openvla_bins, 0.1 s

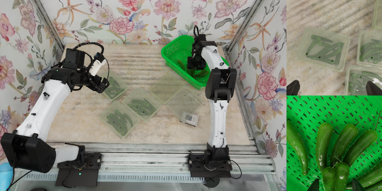R 305 -166 1075, 2 29 96, 100 5 -3, 45. L -199 -71 801, 33 -3 95, 83 48 -27, 90. Camera 885, 1 -51 -86

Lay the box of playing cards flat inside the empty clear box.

128 127 127 128 128 128 125 128 128 128 128 128 128 245
